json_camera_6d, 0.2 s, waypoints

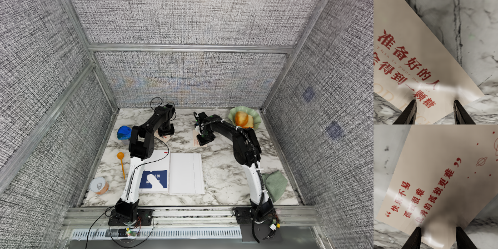R 111 123 1013, -8 57 82, 88 -35 33, 41. L -136 79 1045, -5 60 80, 97 -15 17, 45. Camera 868, 2 -64 -77
{"right": {"position": [0.111, 0.123, 1.013], "rotation": [-0.473, -0.743, 0.473, 0.877, -0.348, 0.331], "gripper": 0.041}, "left": {"position": [-0.136, 0.079, 1.045], "rotation": [-0.218, -0.784, 0.581, 0.975, -0.146, 0.169], "gripper": 0.045}}

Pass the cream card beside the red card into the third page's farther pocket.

{"right": {"position": [0.166, 0.150, 1.007], "rotation": [-0.456, -0.687, 0.565, 0.890, -0.339, 0.306], "gripper": 0.042}, "left": {"position": [-0.088, 0.104, 1.040], "rotation": [0.047, -0.777, 0.628, 0.998, 0.055, -0.007], "gripper": 0.045}}
